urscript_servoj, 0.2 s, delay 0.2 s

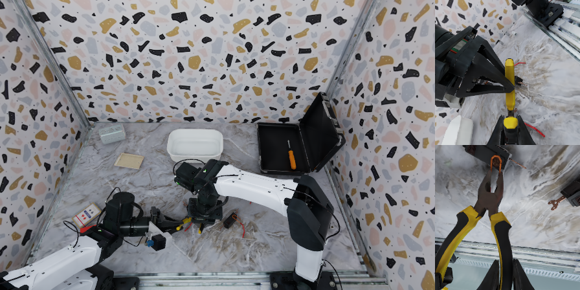R joints 57 105 86 -68 -12 59, 161 9 120, -15 14 -98, -4 -99 -13, 14. L joints -26 54 11 12 53 74, 152 80 131, 12 -94 -30, -69 14 -71, 14. Camera -145 -12 855, 66 -4 -75, -3 -100 3
servoj([1.0006, 1.8365, 1.4924, -1.1840, -0.2034, 1.0327]) # right
rq_move(218) # right
servoj([-0.4459, 0.9473, 0.1949, 0.2021, 0.9328, 1.2964]) # left
rq_move(217) # left

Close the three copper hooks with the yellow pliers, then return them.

servoj([0.9945, 1.7749, 1.4240, -1.1328, -0.2172, 0.9711]) # right
rq_move(255) # right
servoj([-0.3306, 1.0350, 0.2065, 0.2103, 1.1396, 1.3898]) # left
rq_move(255) # left
